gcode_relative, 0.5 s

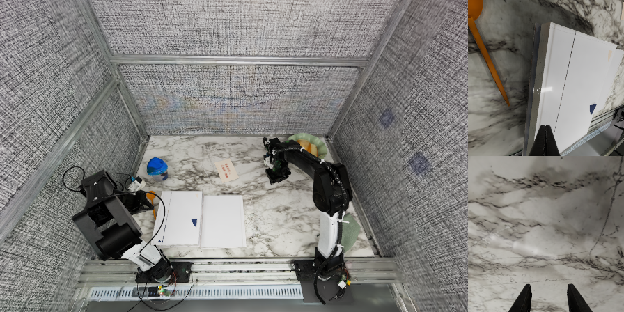R 371 -169 63, 1 0 -100, 36 -93 0, 34. L 216 378 112, 15 -53 -84, 16 -82 55, 0. Camera -141 52 868, 64 -2 -77, -2 -100 2

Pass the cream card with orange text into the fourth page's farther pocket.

T1 G91 G1 X0.0 Y0.0 Z0.0 A0.0 B0.0 C0.0 S34.7
T2 G91 G1 X-8.4 Y11.9 Z-25.2 A6.1 B2.1 C-5.1 S0.0
